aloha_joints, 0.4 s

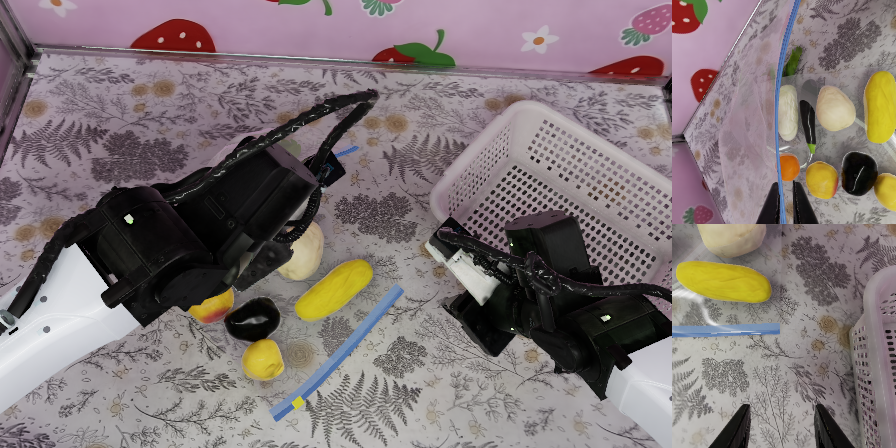R joints 25 69 49 -36 -11 -24, 273 -150 140, 44 38 -82, 75 -65 10, 41. L joints -46 85 87 -60 -27 14, 302 95 263, 65 -5 -76, -62 -61 -50, 8. Camera -17 4 839, 48 0 -88, 5 -100 2
[-0.804, 1.479, 1.523, -1.041, -0.465, 0.249, 0.08, 0.434, 1.210, 0.850, -0.620, -0.183, -0.412, 0.44]

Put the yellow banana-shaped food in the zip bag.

[-1.071, 1.574, 1.338, -0.963, -0.858, 0.023, 0.00, 0.434, 1.210, 0.850, -0.620, -0.183, -0.412, 0.43]
